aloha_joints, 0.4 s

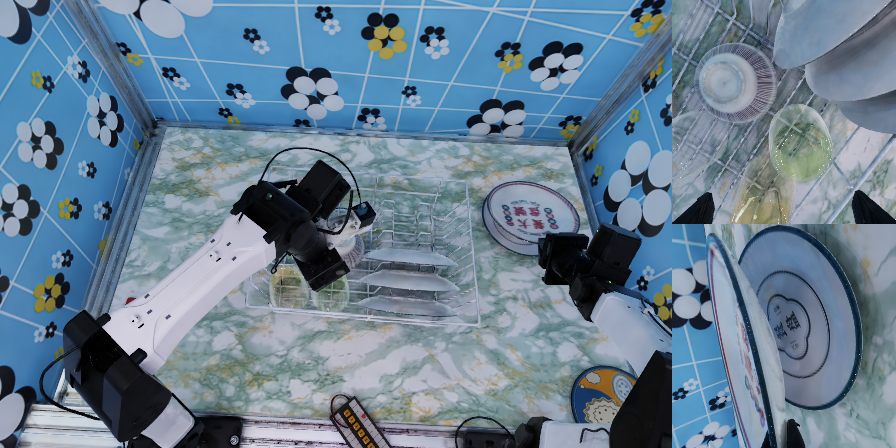R joints -17 88 43 1 -15 77, 394 -386 104, 74 3 -67, -67 -2 -75, 5. L joints -37 98 92 -67 5 20, 296 68 197, 18 -24 -96, -84 -53 -2, 81. Camera 10 39 865, 47 1 -88, 5 -100 1
[-0.638, 1.716, 1.613, -1.167, 0.083, 0.355, 0.88, -0.303, 1.532, 0.754, 0.025, -0.264, 1.335, 0.05]

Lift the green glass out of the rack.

[-0.664, 1.755, 1.643, -1.231, 0.076, 0.358, 0.88, -0.307, 1.546, 0.697, 0.216, -0.268, 1.383, 0.00]
